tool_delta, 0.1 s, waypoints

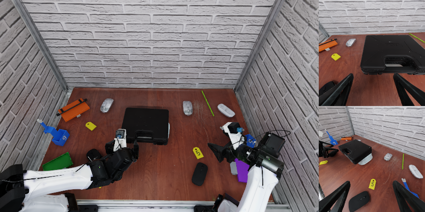R 247 636 351, -56 40 72, 79 0 61, 91. L -144 736 387, 4 41 91, 100 0 -5, 91. Camera 881, 1 77 63, 100 -2 0

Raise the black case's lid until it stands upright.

R499501500501499501501 L500498538500500500501
